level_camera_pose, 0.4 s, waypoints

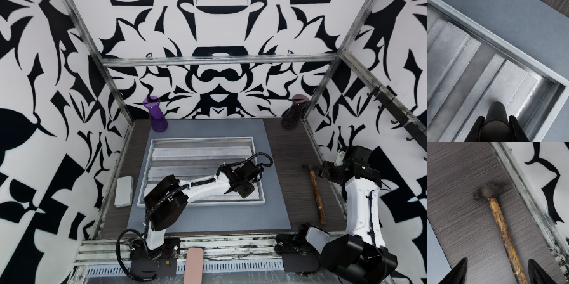R 496 696 352, 23 87 44, 89 0 -46, 59. L 155 801 337, 38 89 26, 56 1 -83, 23. Camera 880, 0 80 60, 100 0 0
R624674338523587544589500454059 L539700334538589526556501417023

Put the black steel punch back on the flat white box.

R624674338523587544589500454060 L499689334520586547590503457010
